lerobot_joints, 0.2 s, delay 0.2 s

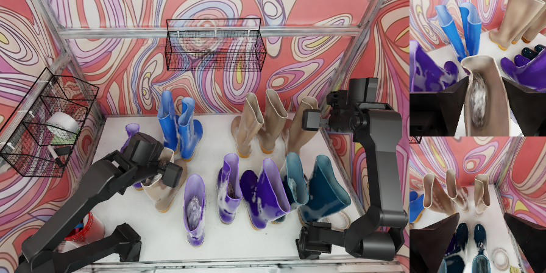R joints -6 68 93 -70 0 0, 287 -338 350, 70 -9 -71, -11 -99 1, 85. L joints -41 48 62 -60 -13 -9, 201 181 263, 66 -28 -70, -43 -90 -4, 51. Camera -208 43 874, 64 0 -77, -1 -100 -1
{"right_j1.pos": -6.4, "right_j2.pos": 68.4, "right_j3.pos": 93.4, "right_j4.pos": -70.0, "right_j5.pos": 0.4, "right_j6.pos": -0.3, "right_grip.pos": 99, "left_j1.pos": -40.7, "left_j2.pos": 48.2, "left_j3.pos": 62.3, "left_j4.pos": -59.6, "left_j5.pos": -12.6, "left_j6.pos": -9.2, "left_grip.pos": 59}

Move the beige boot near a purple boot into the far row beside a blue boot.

{"right_j1.pos": -6.4, "right_j2.pos": 68.4, "right_j3.pos": 93.4, "right_j4.pos": -70.0, "right_j5.pos": 0.4, "right_j6.pos": -0.3, "right_grip.pos": 100, "left_j1.pos": -40.7, "left_j2.pos": 48.5, "left_j3.pos": 63.2, "left_j4.pos": -60.1, "left_j5.pos": -12.4, "left_j6.pos": -9.2, "left_grip.pos": 12}
